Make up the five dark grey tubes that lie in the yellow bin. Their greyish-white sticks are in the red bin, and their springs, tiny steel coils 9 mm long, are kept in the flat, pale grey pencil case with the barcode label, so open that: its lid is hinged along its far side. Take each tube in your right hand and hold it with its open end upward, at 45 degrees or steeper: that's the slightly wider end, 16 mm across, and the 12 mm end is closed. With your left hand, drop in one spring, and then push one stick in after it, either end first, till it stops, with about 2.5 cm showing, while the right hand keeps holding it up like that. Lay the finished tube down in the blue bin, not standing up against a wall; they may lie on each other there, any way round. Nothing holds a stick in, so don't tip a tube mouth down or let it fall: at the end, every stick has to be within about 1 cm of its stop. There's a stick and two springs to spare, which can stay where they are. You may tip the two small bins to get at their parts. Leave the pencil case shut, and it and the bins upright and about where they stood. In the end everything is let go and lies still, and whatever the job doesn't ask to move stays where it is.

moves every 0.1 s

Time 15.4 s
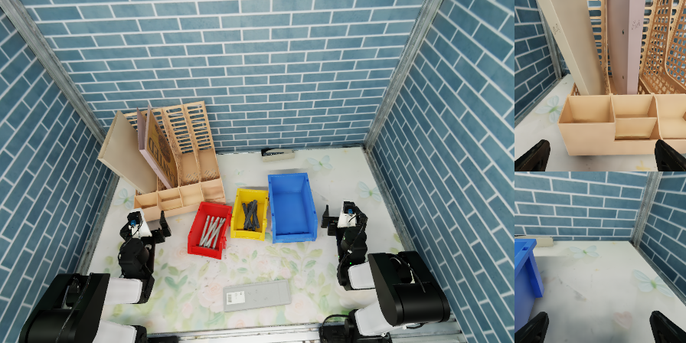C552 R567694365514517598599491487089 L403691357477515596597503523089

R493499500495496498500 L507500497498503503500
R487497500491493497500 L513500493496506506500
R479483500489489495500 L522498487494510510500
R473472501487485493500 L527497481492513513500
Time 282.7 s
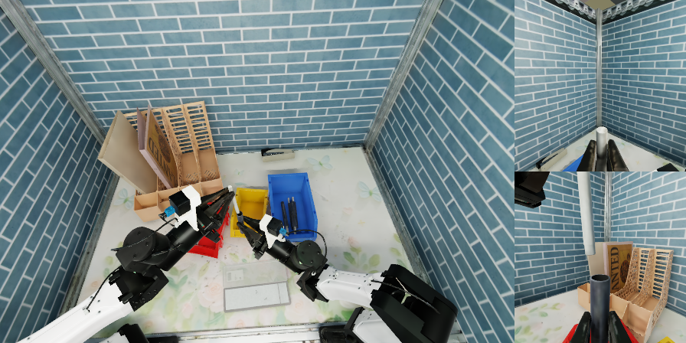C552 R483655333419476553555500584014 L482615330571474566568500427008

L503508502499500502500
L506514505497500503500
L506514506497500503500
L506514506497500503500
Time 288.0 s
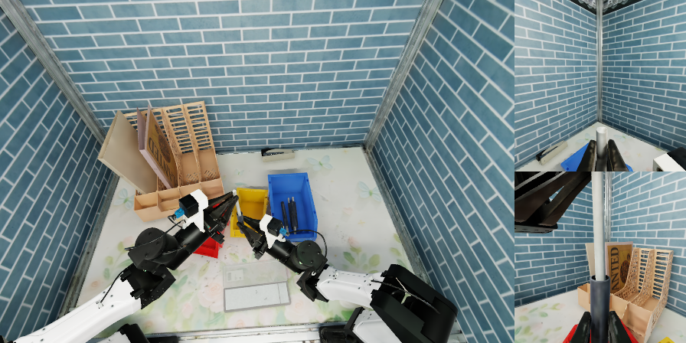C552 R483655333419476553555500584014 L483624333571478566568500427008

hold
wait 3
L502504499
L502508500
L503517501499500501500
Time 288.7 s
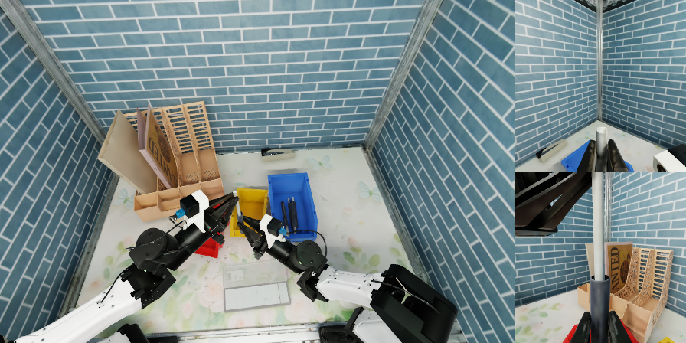C552 R483655333419476553555500584014 L483625333572479567568500427008

L503522501498500501500
L503524502
L503524502
L502526502
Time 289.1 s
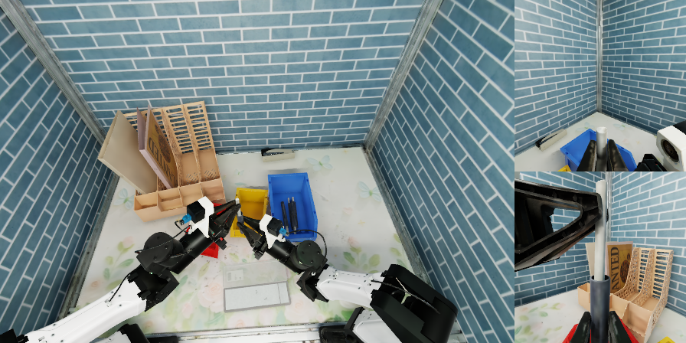C552 R483655333419476553555500584014 L484636334572484567568500427008

L501524501
L501514500503500497500
L500508500503500497500
L500506500503500497500
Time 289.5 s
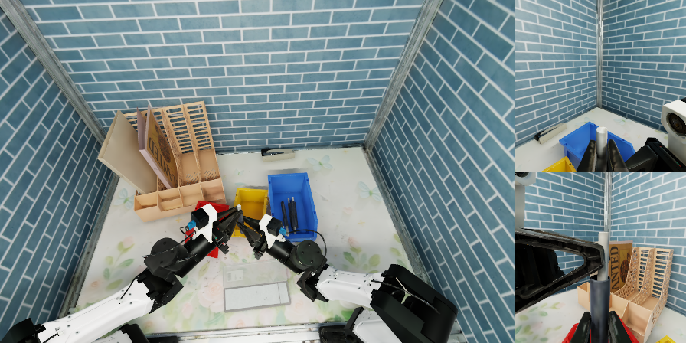C552 R483656333419476553555500584014 L484643334572484567568499427008

L500507500
L501507500
R500498500 L501508500501500500500
R500498499 L501507501
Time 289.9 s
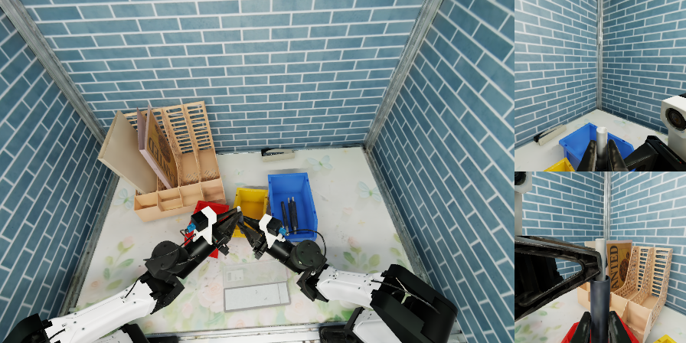C552 R483656333419477554555500583014 L484644334572482567568499427008

R500498499 L501506501
R500498499 L502507501499500501511
R500498499 L502506501499500501511
R500498499 L501506501500500501508
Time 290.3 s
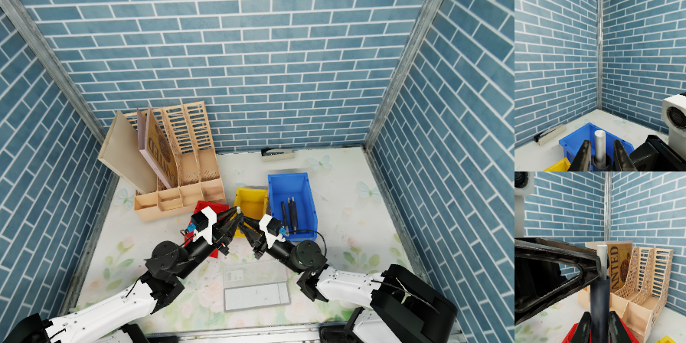C552 R483656333419476553555500584014 L484644334572482567568499427018

L501506501
L501505501
hold
L498496498
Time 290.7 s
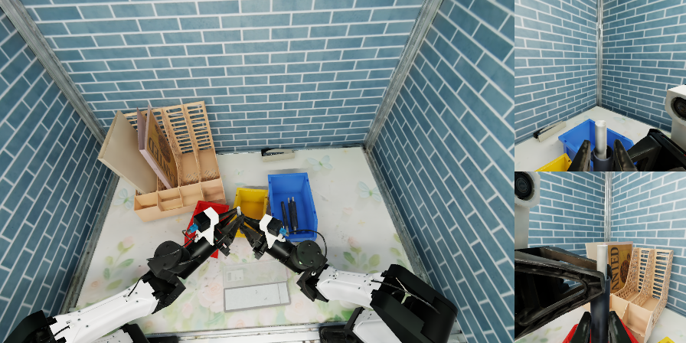C552 R483655333419476553555500584014 L484647334572484567568499427018

L495494496
L493494494
L491493493
L492494494
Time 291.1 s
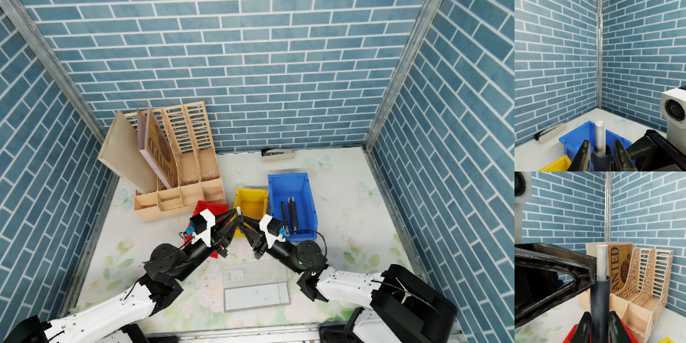C552 R483655333419476553555500584014 L483645333572481567568499427018

L495498496
L498501498
L499503499
L499503499
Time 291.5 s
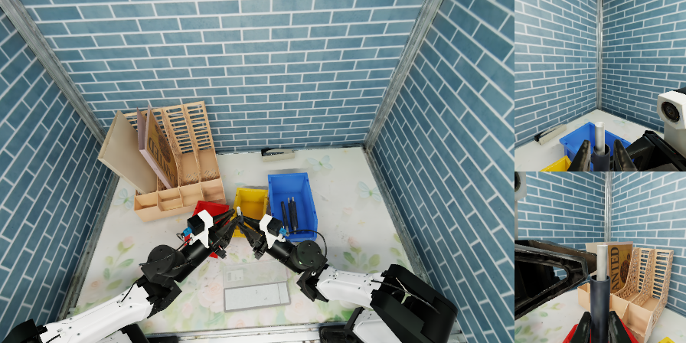C552 R483655333419476553555500584014 L482644332572481567568499427018

L499502499
hold
hold
hold
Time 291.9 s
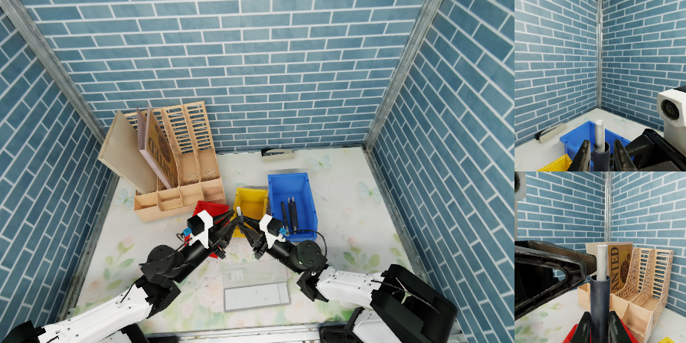C552 R483655333419476553555500584014 L482645332572482567568499427018

hold
hold
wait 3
R501503510496503499490 L499499499
R502505519491505498490 L498498498
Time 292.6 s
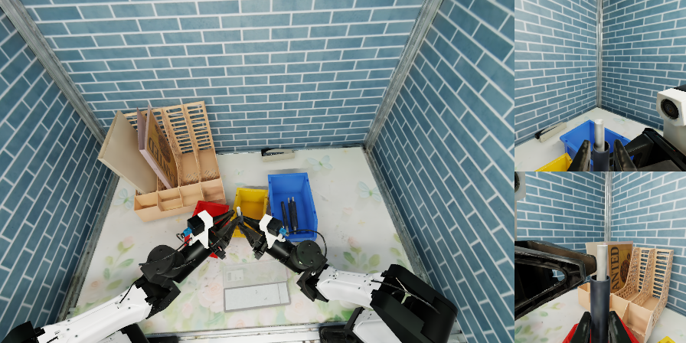C552 R483655333419476553555500584014 L482645332572482567568499427018

R502513531485508494490 L497499497500500501500
R504519540481510492490 L498500498
R504518532484508493490 L499502499
R505524532481509491490 L499505500499501503500
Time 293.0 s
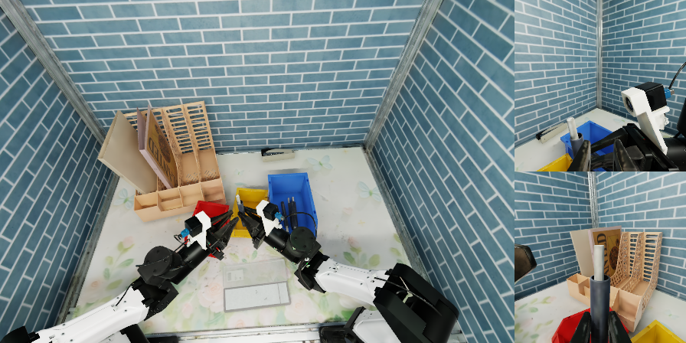C552 R483659343422490562561508579014 L481644331572482567568500427018

R506528534479509490490 L499507500499501504500
R505521529483508492490 L499505499500501503500
R508524530481509491490 L499507499499501504500
R508531531478509489490 L499509498499501505500
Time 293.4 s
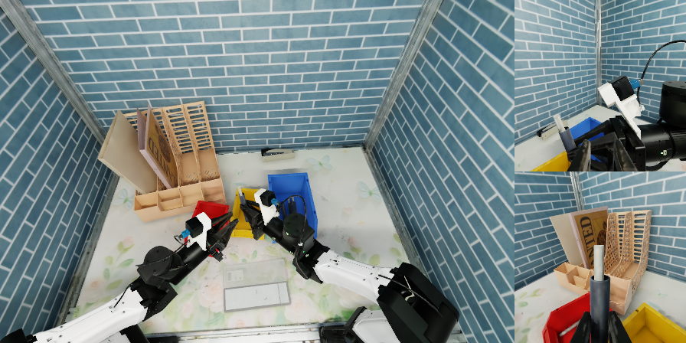C552 R484663351427506568568514572014 L481645330573485567568501426018

R512531534475511487490 L499511498498502506500
R516530534474512487490 L499511497498502506500
R520529527473512486490 L501509499498503507500
R523530523472512486490 L502506499499503507500
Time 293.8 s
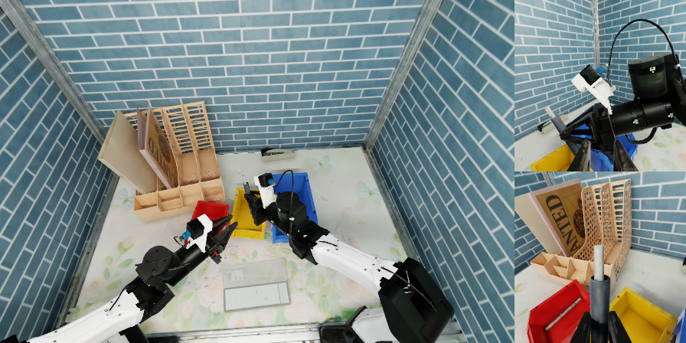C552 R488666362436528572577520561014 L480648329575490566566504425018

R526529517471512485490 L503507500498503508500
R528528513471511485490 L503507500498503508500
R531527507471511486490 L503506500498504508500
R534526503471512486490 L503505501499504507500
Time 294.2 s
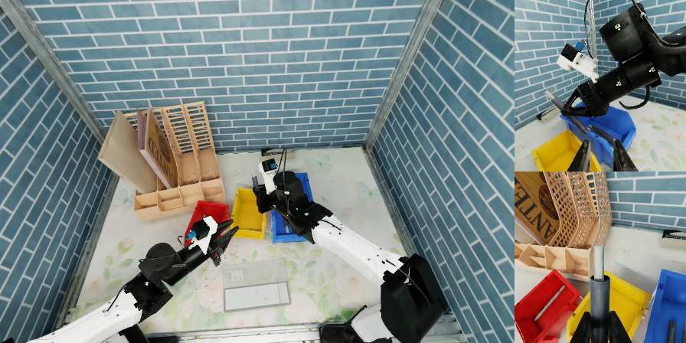C552 R495669368449551569585523547014 L481654329577500564564507423018

R536527498471512486490 L504506501498504508500
R537526495472512486490 L506508501498504508500
R539527491472512486490 L506508501498504509500
R540527489472512486490 L505510502498504509500
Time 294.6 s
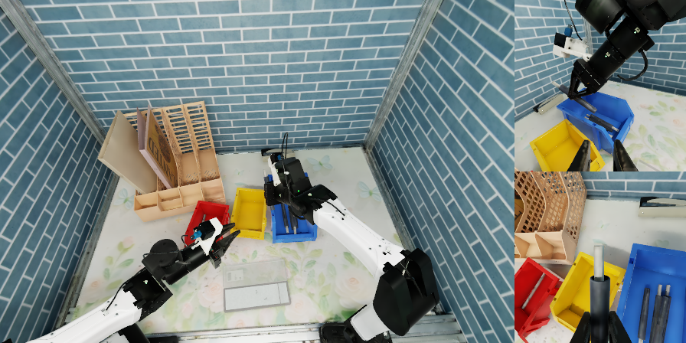C552 R504672370463571560592521531014 L481658329579509561560510421018

R541528487473512487490 L505510502497503509500
R542530486474513488490 L504510502497503509500
R541536485475513488490 L504509502498504508500
R539541487476513488490 L504508502498504508500
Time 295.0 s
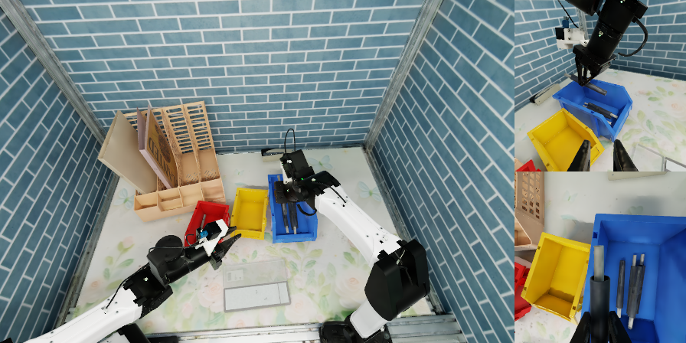C552 R516679369478586546597516515014 L482663328579520559557512419018

R532546490478511489490 L504507502498504507500
R527548494481510491490 L505504501498504507500
R522547496484508492490 L504502502499503506500
R514541509491506495490 L504503502499503505500
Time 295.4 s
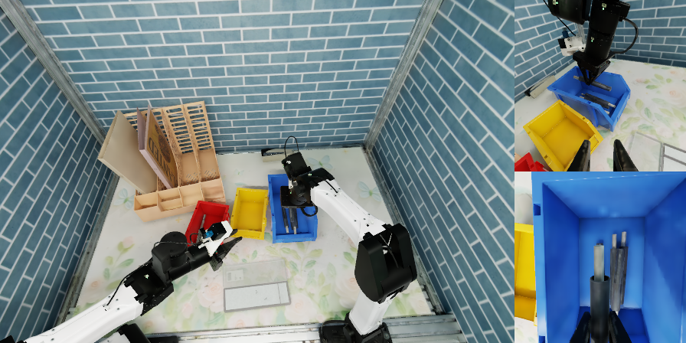C552 R523693368489594533599510504014 L482667328579527556554514417018

R508538519496503496490 L503504502499503505500
R504533525 L503503503499503505500
R502536519 L504502503499503505500
R501538512499501498490 L504501503499503505500
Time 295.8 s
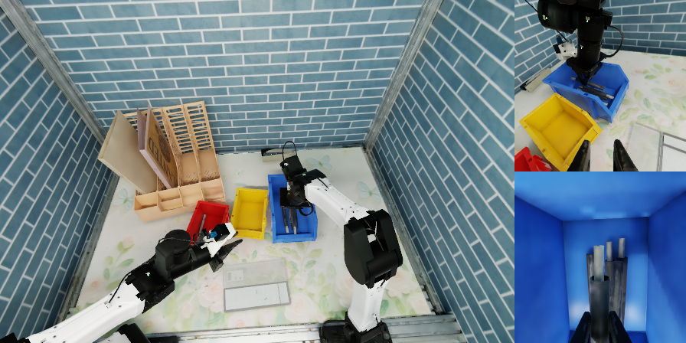C552 R523704374491595530600509502014 L482671328578534553551515415018

R501535505 L504501503499503505500
R501538498496500497490 L503503502499503506500
R500538494495500497490 L503504502499503506500
R500530494496500497490 L503506502498504507500
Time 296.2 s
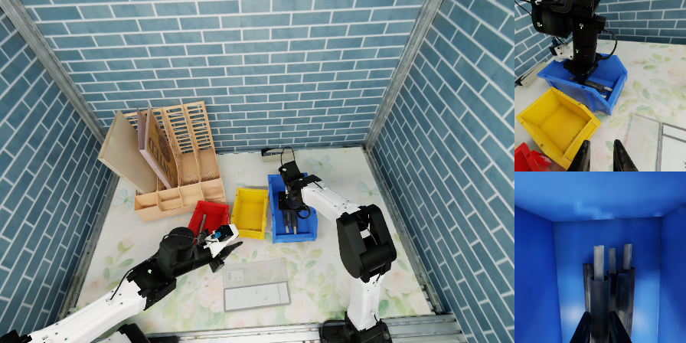C552 R523712375492595530600508502014 L482674327576540550548517414018

R503524494497500497490 L503507502498504507500
R502515495497500498490 L504507502498504508500
R500509495498499499490 L503508502498504508500
R501509494497499499514 L503508502498504508500
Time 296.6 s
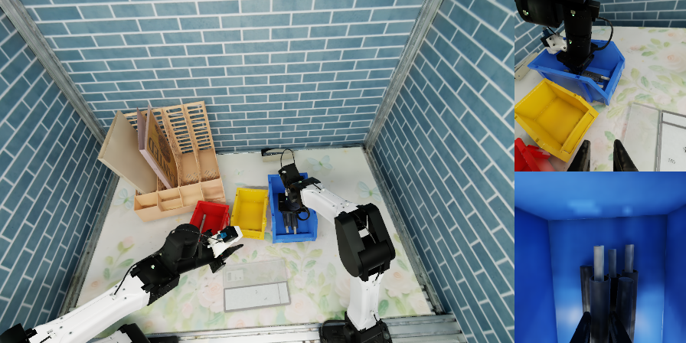C552 R522714375491595531600508501014 L482678327574548547544518412018

R501510493497499499511 L503508502497504508500
R503497493497499499508 L503508501497504508500
R505485494497499499500 L503508501497505507500
R507470491496500499500 L503509500498505508500
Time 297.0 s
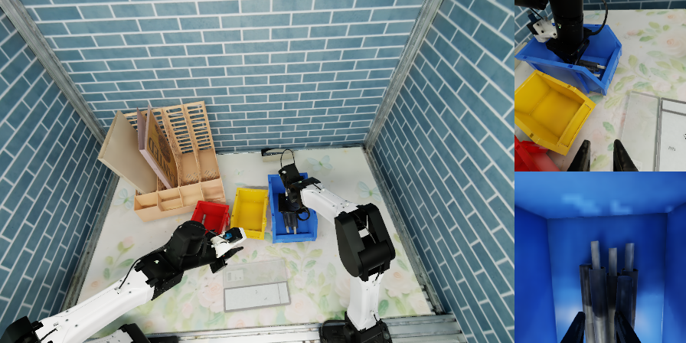C552 R523714375492595530600508501024 L482682327571556543540519410018

R507456489497499499500 L503510500498505508500
R506449482 L503508501498504508500
R505450474 L504506501498503507500
R504461470497499499500 L503504502499503506500
